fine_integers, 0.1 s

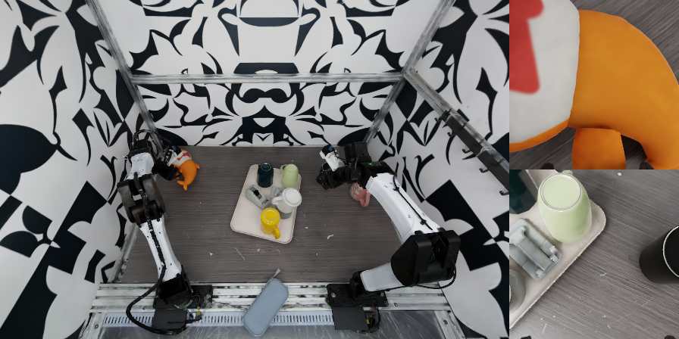R 380 -228 209, 54 25 -81, 48 -88 4, 77. L 513 432 69, 42 -29 -86, -60 -80 -2, 54. Camera -126 63 885, 63 -1 -78, -1 -100 1
38035,-22847,20903,-27905,-7281,-9270,7657,51350,43222,6884,27399,-9258,7645,5367

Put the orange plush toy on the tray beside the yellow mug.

38204,-28903,18646,-27413,-6876,-10680,8014,51433,43176,5436,27426,-9114,7368,5332
